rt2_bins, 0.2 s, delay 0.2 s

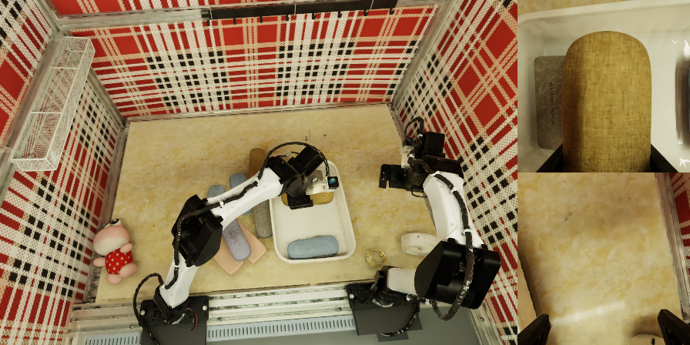R 297 -390 167, 39 -9 -92, -22 -98 0, 92. L 291 -107 128, 17 -36 -92, -98 0 -18, 60. Camera -115 46 977, 51 -2 -86, -7 -100 -2

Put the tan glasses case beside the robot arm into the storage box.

0 128 128 128 128 128 128 0 139 122 112 130 106 128 202
